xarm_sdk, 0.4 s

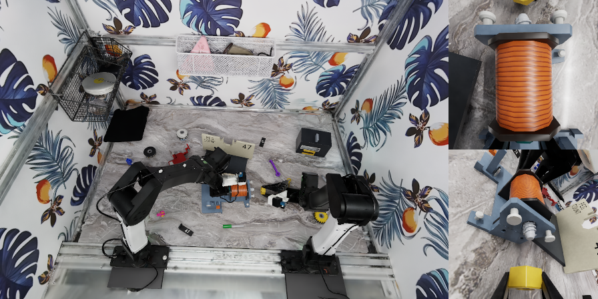R 266 -160 40, 29 90 -32, 72 1 69, 30. L 256 2 54, 4 -44 -90, -100 -10 0, 26. Camera -144 17 936, 56 0 -83, 3 -100 2
right.set_servo_cartesian([266.1, -160.2, 40.2, 114.9, -40.3, 145.5])
right.set_gripper_position(273)
left.set_servo_cartesian([255.5, 1.7, 54.3, 180.0, -26.0, -84.5])
left.set_gripper_position(239)

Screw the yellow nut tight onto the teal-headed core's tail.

right.set_servo_cartesian([272.0, -152.9, 52.4, 104.5, -26.8, 154.4])
right.set_gripper_position(140)
left.set_servo_cartesian([255.6, 1.7, 54.3, 180.0, -26.1, -84.5])
left.set_gripper_position(114)
